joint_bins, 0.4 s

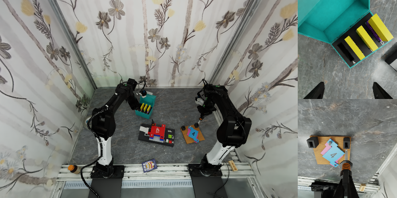R joints -4 101 93 -86 2 -18, 309 -335 174, -8 -3 -100, 23 -97 1, 7. L joints -18 117 108 -65 7 43, 430 149 155, 21 -18 -96, -87 -48 -11, 78. Camera -130 52 908, 63 -1 -78, -2 -100 0

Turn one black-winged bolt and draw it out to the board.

128 127 124 131 129 129 0 128 128 128 128 128 128 208
